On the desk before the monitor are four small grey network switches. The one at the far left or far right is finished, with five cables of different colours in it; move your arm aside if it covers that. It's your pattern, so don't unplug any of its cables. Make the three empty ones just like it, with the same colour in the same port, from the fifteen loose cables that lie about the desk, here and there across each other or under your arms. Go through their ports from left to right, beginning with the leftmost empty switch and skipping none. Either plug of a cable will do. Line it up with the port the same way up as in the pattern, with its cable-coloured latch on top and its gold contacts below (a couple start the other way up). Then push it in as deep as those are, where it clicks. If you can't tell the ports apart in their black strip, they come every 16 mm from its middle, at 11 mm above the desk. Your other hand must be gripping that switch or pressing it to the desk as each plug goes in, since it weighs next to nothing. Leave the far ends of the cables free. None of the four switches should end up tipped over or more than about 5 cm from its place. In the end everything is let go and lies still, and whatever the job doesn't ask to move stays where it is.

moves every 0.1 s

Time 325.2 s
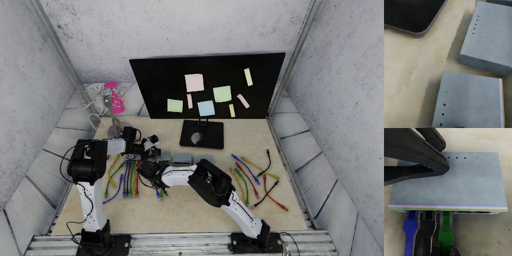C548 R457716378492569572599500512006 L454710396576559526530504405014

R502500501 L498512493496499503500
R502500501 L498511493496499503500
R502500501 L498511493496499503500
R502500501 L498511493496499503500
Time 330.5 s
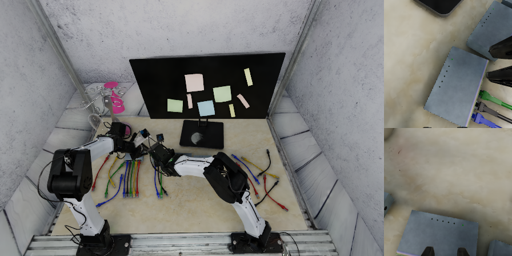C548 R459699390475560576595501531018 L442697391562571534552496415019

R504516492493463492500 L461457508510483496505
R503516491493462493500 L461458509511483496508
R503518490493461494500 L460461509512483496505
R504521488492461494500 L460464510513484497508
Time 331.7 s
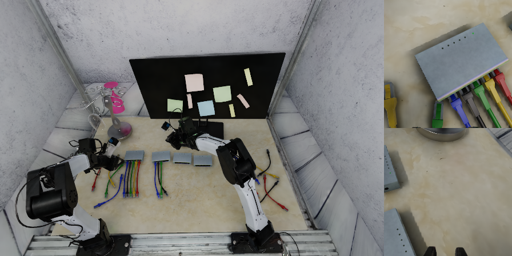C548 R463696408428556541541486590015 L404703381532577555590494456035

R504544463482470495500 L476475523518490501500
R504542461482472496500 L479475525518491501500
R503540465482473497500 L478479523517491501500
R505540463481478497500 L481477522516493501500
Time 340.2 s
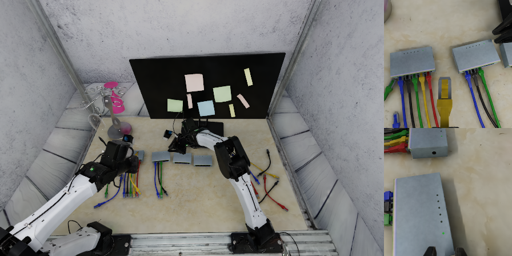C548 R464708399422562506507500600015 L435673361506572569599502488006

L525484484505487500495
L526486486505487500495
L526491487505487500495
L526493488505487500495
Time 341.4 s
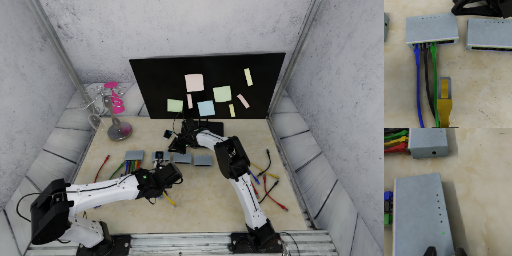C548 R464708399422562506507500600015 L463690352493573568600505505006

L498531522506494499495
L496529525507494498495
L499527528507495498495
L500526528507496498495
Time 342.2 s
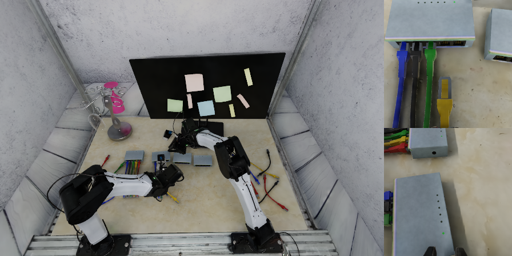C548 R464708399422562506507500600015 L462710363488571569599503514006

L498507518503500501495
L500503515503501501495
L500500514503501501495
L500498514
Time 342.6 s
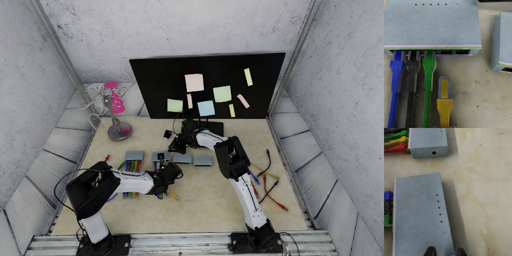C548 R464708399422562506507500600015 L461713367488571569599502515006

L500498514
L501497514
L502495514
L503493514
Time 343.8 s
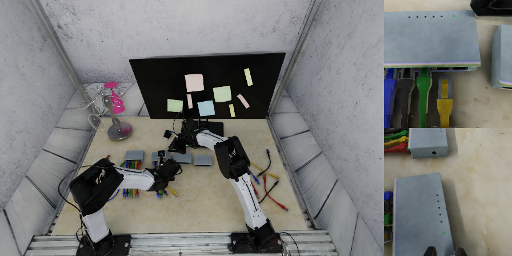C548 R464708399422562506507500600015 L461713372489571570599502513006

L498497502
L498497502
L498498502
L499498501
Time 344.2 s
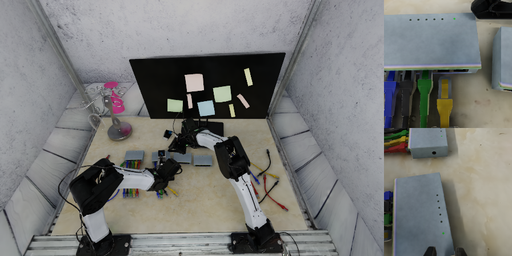C548 R464708399422562506507500600015 L461713372488570570599503513006

hold
hold
hold
hold
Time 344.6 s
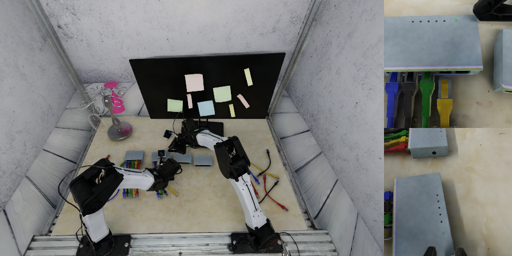C548 R464708399422562506507500600015 L461713372488570571599503514006

hold
R491502498 L501502500503499500495
R482504495500499500500 L501504500505498500495
R484504497 L500505500505498500495
R482510496 L498508497502498501495
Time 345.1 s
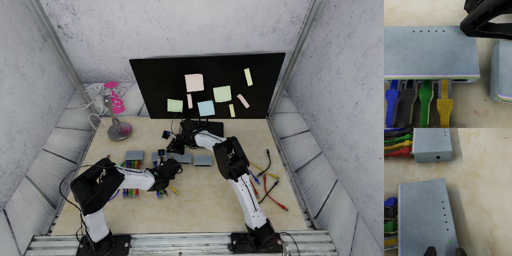C548 R461708397422562505506500600015 L461712374487566574599502515006

R485515499 L497509495
R487519502 L497509495
R492523500 L497509496
R496524498 L497509496
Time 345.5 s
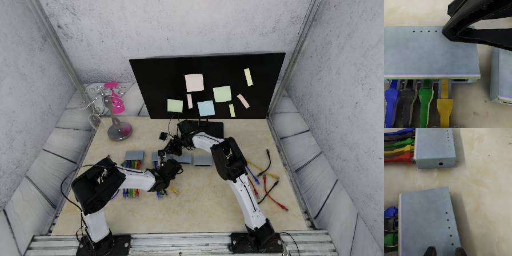C548 R458709396421561506506498600015 L461712374486566574599502516006

R499522496 L496508497
R501523494497501498500 L497507498
R500521494498501498500 L497507498
R499517496 L497506498
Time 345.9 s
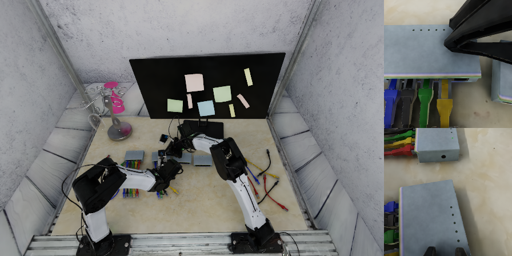C548 R459712395421562505506499600015 L461712374486566574599502516006

R499514497 L497506498
R499514497 L498506498
R500514497498501498500 L498505497
R500514496497501498500 L498505497
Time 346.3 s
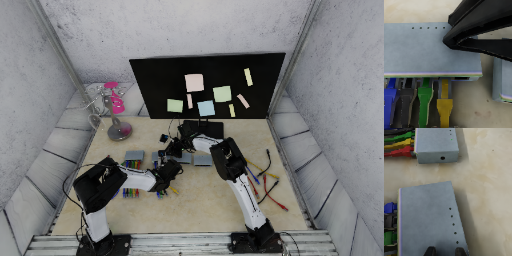C548 R458712396421561506506498600015 L461713374486566574599502516006

R500514496497501498500 L498503498
R500514496497500497500 L499502499
R500514496498500497500
R500513496498500497500 L500501501
R500513497498500497500 L500501503
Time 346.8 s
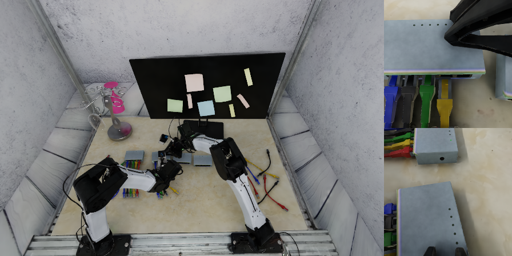C548 R458712396420560506507498600015 L461714373486566574599503516006

R500513497498500497500 L500500503
R500512496498500498500 L500499503
R500512496497500498500 L500498503
R500511496497500498500 L501498503
R500511496498500498500 L501498502
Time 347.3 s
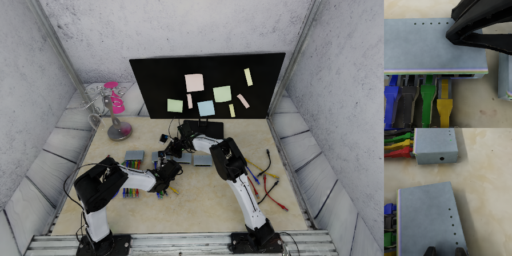C548 R458712396420560506507498600015 L460714374485566573599504517006

R500511496498500498500 L501498502
R500511496498500498500 L502498502
R500511496498500498500 L502498502
R501512496497500498500 L503498501
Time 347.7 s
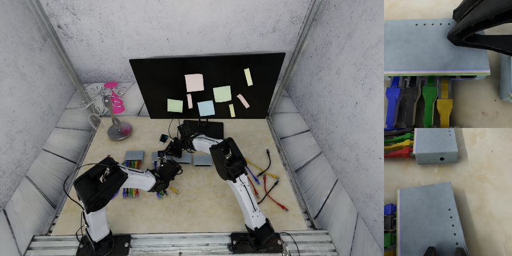C548 R458712396420560506507498600015 L460714374485566573599504517006

R501511496497500498500 L503498501
R500511496497500498500 L503498501
R500511496497500498500 L502498501
R501511496497500498500 L502498501
R501511496498500498500 L502498501
R501511496498500498500 L501498501
R501511496498500498500
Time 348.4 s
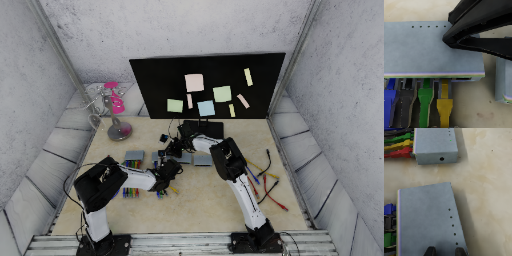C548 R458712396420560506507498600015 L461714374486566574599503516006

R501511496498500498500 L500500501
R500511496498500498500 L501500503500498500495
R501511496498500498500 L501500504
R501511496498500498500 L500500506
R501511496498500498500 L499499507
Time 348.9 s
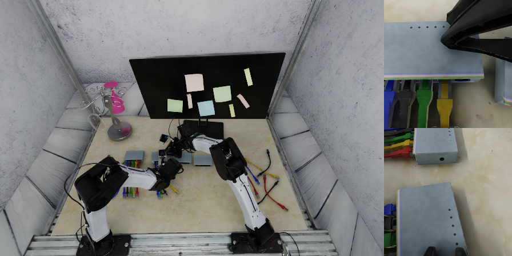C548 R458712396420560506507498600015 L461714375485567573599504516006

R501511496497500498500 L499499508
R501511496497500498500 L499499509
R501512496497500498500 L499500509
R501511496498500498500 L499500507
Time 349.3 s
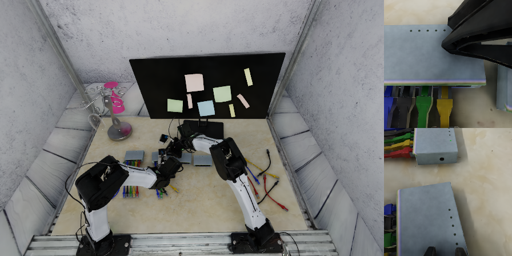C548 R458712396420560506507498600015 L461714376485567572598503517006

R501511496498500498500 L499499506
R501511496498500498500 L499499505
R501511496497500498500 L500499504
R501511496497500498500 L500500503
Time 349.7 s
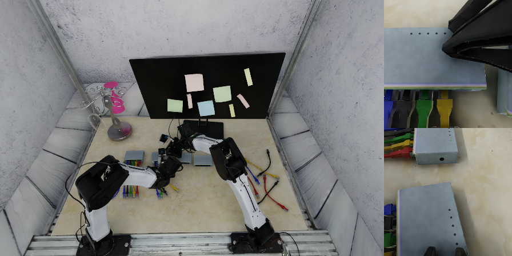C548 R458712396420560506507498600015 L460714377485567572598503517006

R501511496497500498500 L500500503
R501511496498500498500 L499500503
R501511496497500498500 L499500503
R501511496498500498500 L500500503
R501512496497500498500 L500500502
R501511495497500498500 L500499502
R501511495497500498500
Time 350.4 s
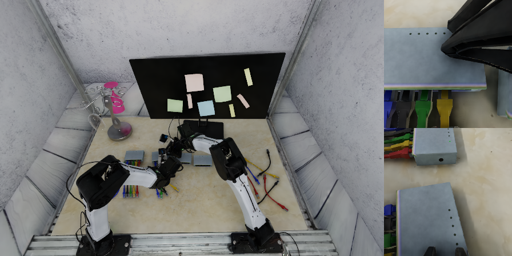C548 R458712396420560507507498600015 L461714377485567573598503517006

R502511495497500497500
R502511495497500497500
R501510495497500497500 L500500500501500500514
R501508496497500498500 L500500499501500500510
R501506496497500498500 L501499499501500500511
R501504496497500498500 L502500495
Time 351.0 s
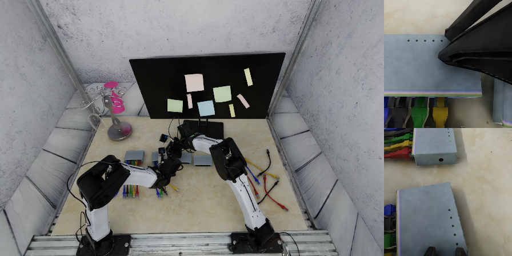C548 R458712396420560507507498600015 L461713379486565575598501518017

R500483498497499498500 L501489493
R499464500497500498500 L500479490497500502500
R500465500 L488473490497502502500
R501467503 L477468490497504502500
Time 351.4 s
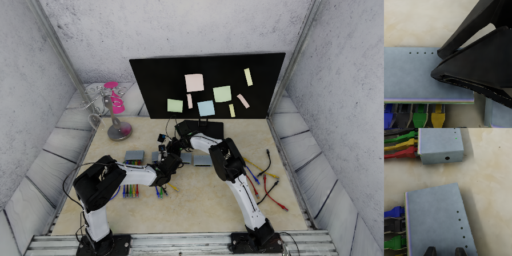C548 R457712394424565503507503600015 L461707380486564576598500518018

R503469507503500503500 L466475491497506502500
R502468510504500505500 L457489489494508504500
R501467511505500505500 L456502487492510505500
R501467512505500506500 L462504488493512503500
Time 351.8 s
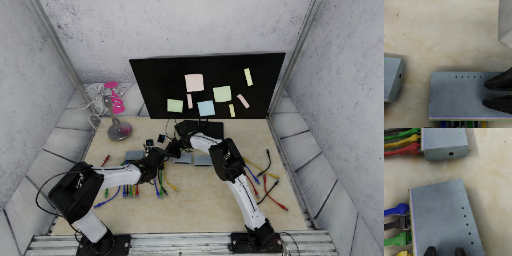C548 R458712393425567502507505600015 L446700381485564576598502518018

R500468511506500506500 L466502491494513501507
R499471508505499506500 L469501492495514500507
R499474506504499505500 L470502493496514500507
R497477504504499505500 L472503492496515500500
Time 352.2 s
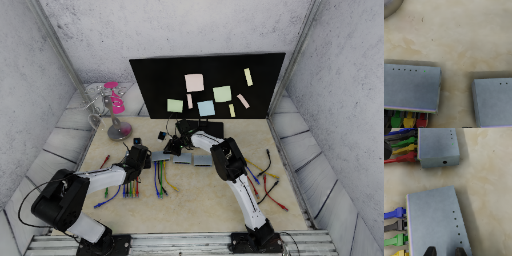C548 R458708395424565504507503600015 L433699382488565575599503514026

R509487505503498503500 L473504492496515500505
R522498507501497502500 L473504492497515499500
R530512510500497500500 L474504492497516498505
R534523509498497499500 L475505492497516498500
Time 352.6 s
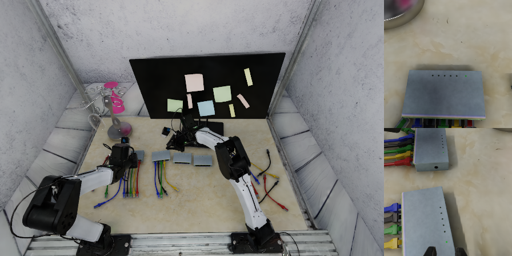C548 R464702400421561506506498600015 L417700383492566574600504508032

R522523501498497498500 L478505493497516498500
R509523493497496498500 L480505493498517498500
R501523489495497498500 L480506493498517498500
R498523487494497497500 L480507494498517498500
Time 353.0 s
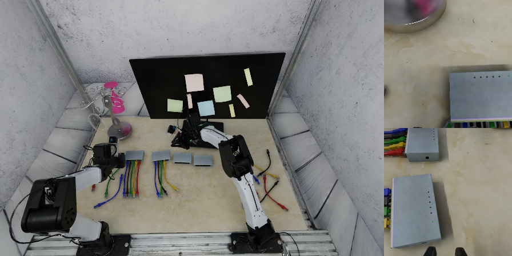C548 R468702402420560507505495600015 L402700384495567574600505502033

R499524488494498497500 L481509496498517497500
R499524488494498497500 L482508499498517497500
R499522490494499497500 L482506500499517496500
R500522492495499498500 L483506500499517496500
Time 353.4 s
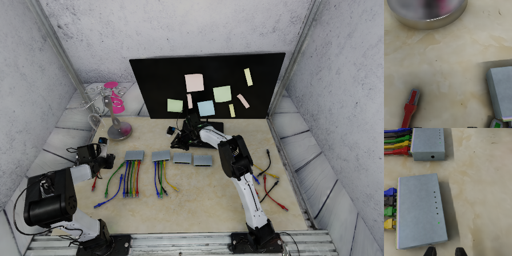C548 R468704400421561504503497600015 L389702385499567574600506496033

R502519495496500498500 L497506497498515496500
R502512497497500499500 L501509495498514496500
R501503500 L503509495498513495500
R500497502 L500510495498512494500
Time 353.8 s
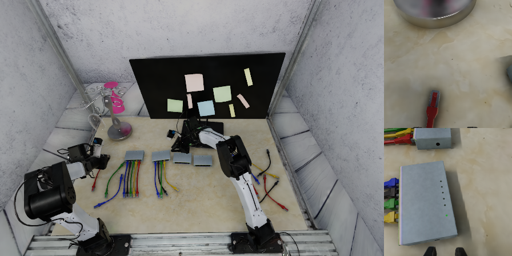C548 R468708399422563502503501600015 L382704386504568573599507489033

R500496502 L501508495498510494500
R500496502 L507507495498510495500
R500497502 L511506495498510494500
R500497502 L510507495498509494500
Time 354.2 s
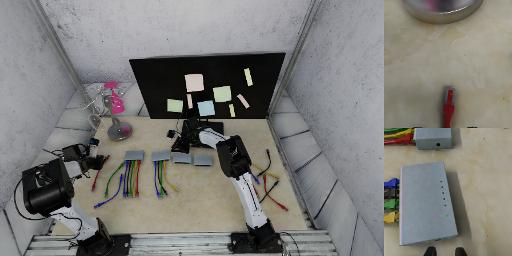C548 R468708399422562501503501600015 L377706386506568573599507485033

R500497502 L509507494498508494500
R500497502 L510506494498507494500
R500497502 L510506494498507494500
R499497502 L510506495498507493500
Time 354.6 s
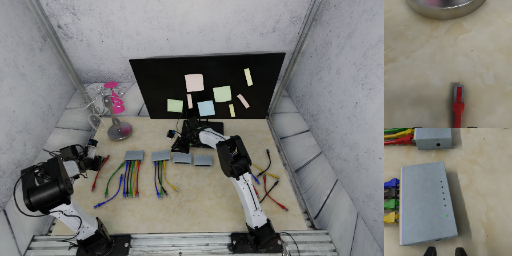C548 R468708399422562501503501600015 L375708386507568573598508483033

R499497502 L512505495498507493500
R499497502 L515503495498506493500
R499497502 L518502494498506493500
R499497502 L518501494499506493500
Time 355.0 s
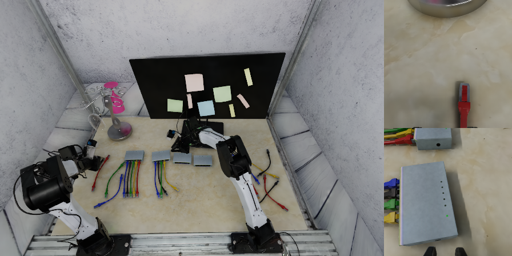C548 R468708399422562501503501600015 L373708387508568573598507482033

R499497502 L518502494499505493500
R500497502 L517501494498505493500
R500498501 L515502494498504494500
L512502495498503495500
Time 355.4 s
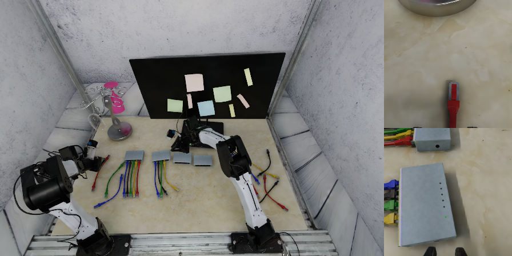C548 R468708399422562502503501600015 L376709386513569572598503479033

L508500497500502497500
L504499498
L502499499
L501500498
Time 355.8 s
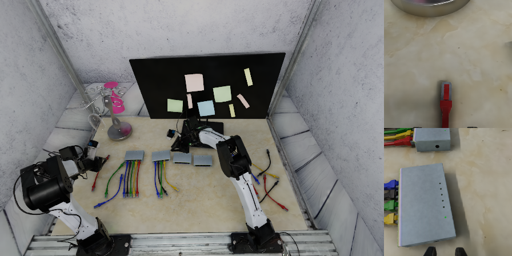C548 R468708399422562502503500600015 L377709386516568571598501478033

hold
hold
L499497501
L498496502
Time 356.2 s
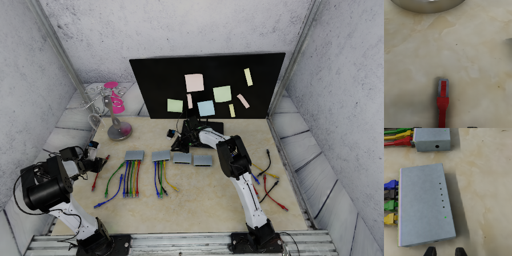C548 R468708399422562502503500600014 L378709385516569571598500478033

L498497502
L499498501
L499499501
hold
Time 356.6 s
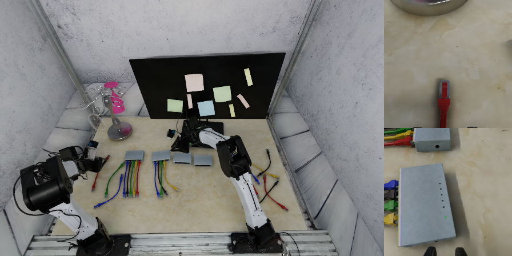C548 R468708399422562502503500600014 L378709385516568571598501478033

hold
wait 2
L500507500499501501500
L500512501499503501500
L500515501499503501500
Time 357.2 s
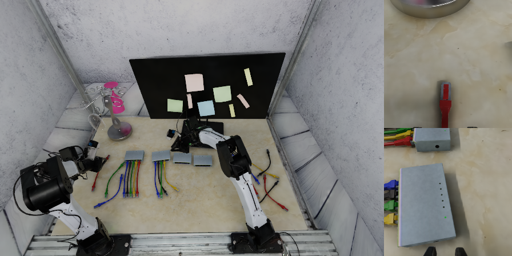C548 R468708399422562502503500600014 L377708385515568572597502478033

L500518500499504500500
L501517500498503499500
L501515500499503499500
L502515501
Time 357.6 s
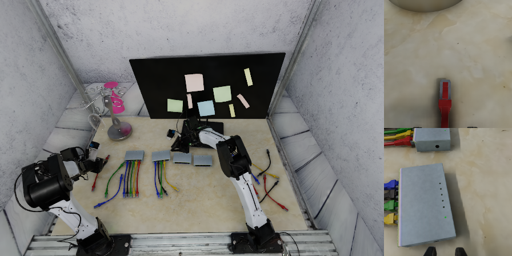C548 R468708399422562502503500600014 L377711386516568571597503476033

L501516502
L501517502
L502515501
L502511500
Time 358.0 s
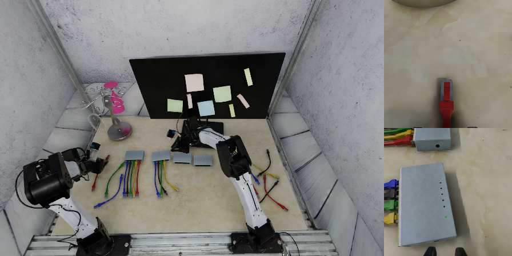C548 R468708399422562502503501600014 L377714386516568571597503476033

L502508500
L502508499
L503508499
L503509499498502498500
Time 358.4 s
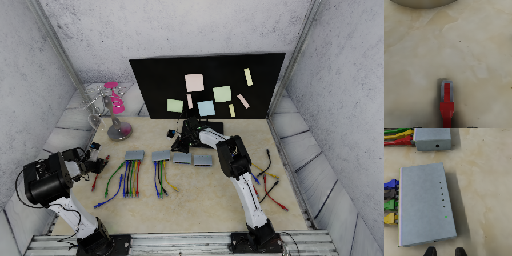C548 R468708399422562502503501600014 L377714386517568572597503475033

L502508499
L501505499
hold
hold
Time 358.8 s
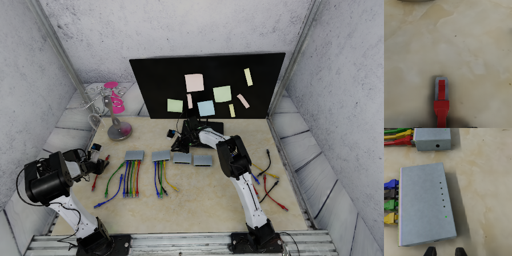C548 R468708399422562502503501600014 L378716386518568571596501474033

hold
hold
L499499501500499500466
L499500500500499500466
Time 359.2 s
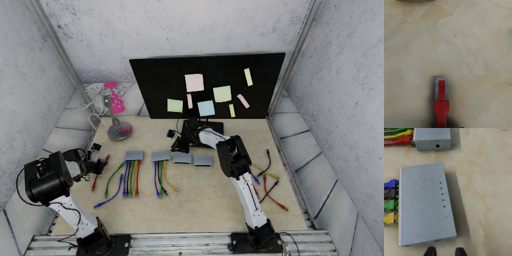C548 R468708399422562502503501600014 L378716386519568570596501473015

L499500500500499500486
L499500500500500500495
L499499500500500500495
L499499500500500500495
L502483498500499500495
L505466495
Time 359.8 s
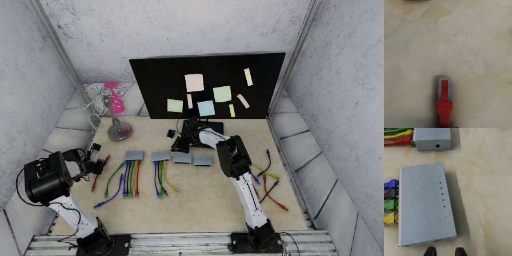C548 R468708399422562502503501600014 L378715385519569570596500474006

L512443490500497501495
L517426489502495502495
L524424485501493501495
L532432480498492500495
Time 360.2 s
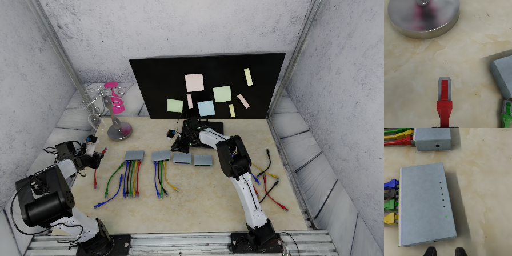C548 R468708399422562502503501600014 L383693383515566574597504477006

L537448476495491498495
L538457474494490498495
L535468475495490499495
L531474477495490499495
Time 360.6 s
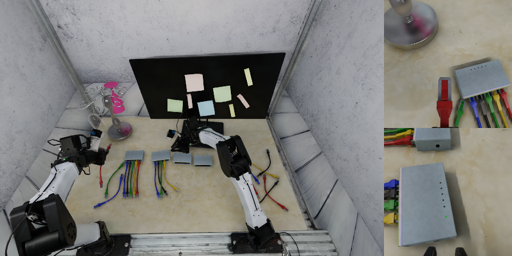C548 R468708399422562502503501600014 L395679377514567573598502480006

L529479479497490500495
L530481480497490500495
L531483480498490501495
L531485480499489501495
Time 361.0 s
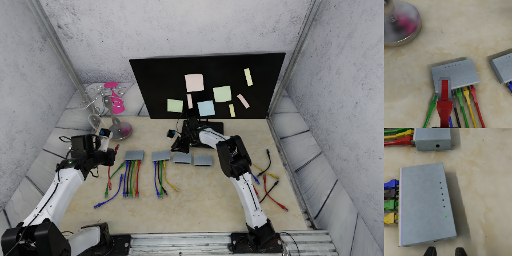C548 R468708399422562502503501600014 L410672371512569571599501483006

L530488481500488501495
L529490481500488501495
L527494482500487501495
L526496482500486501495
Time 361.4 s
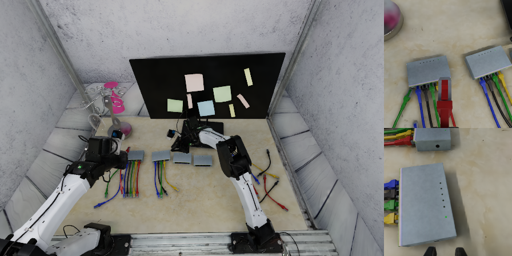C548 R468708399422562502503501600014 L423670366511570571599501484006

L526497484501486501495
L526495484502486501495
L525494486504485501495
L525493488504485501495
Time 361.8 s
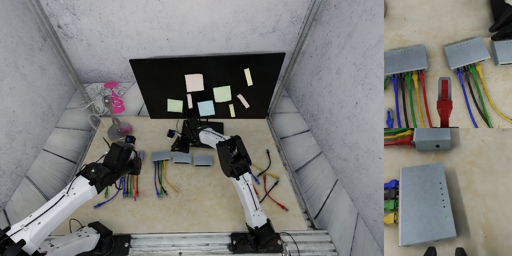C548 R468708399422562502503501600014 L439672359507572569599502488006

L525495491505485501495
L525495492505485501495
L526497492505485501495
L527498493506485500495
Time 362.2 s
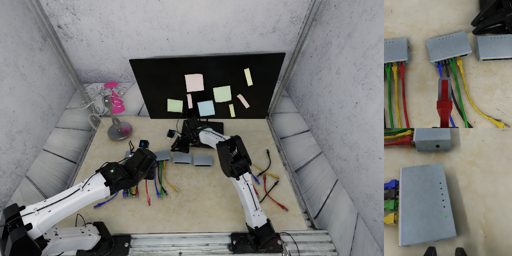C548 R468708399422562502503501600014 L450673355503573568600503492006

L527501494506486500495
L526504495506486500495
L524509498506487500495
L523514501507487499495
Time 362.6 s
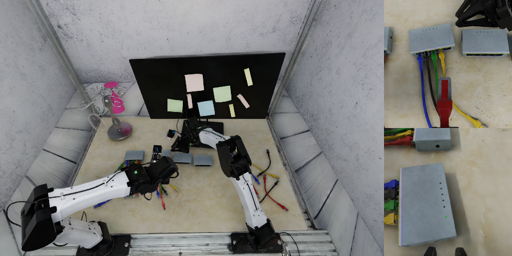C548 R468708399422562502503501600014 L463678352497573568600504499006

L516521507507488499495
L513524512507489499495
L506526519508491498495
L500529521508492498495
